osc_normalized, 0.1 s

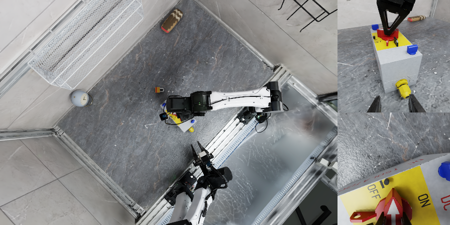R 298 15 128, 13 25 -96, 90 -43 1, 18. L 119 78 115, 91 -35 -20, -36 -93 -1, 32. Camera 289 91 928, 5 -5 -100, -73 -68 0

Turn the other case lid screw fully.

[-0.004, -0.003, -0.001, -0.002, 0.002, -0.161, 1.00, 0.000, 0.000, 0.000, 0.000, 0.000, 0.000, 0.34]
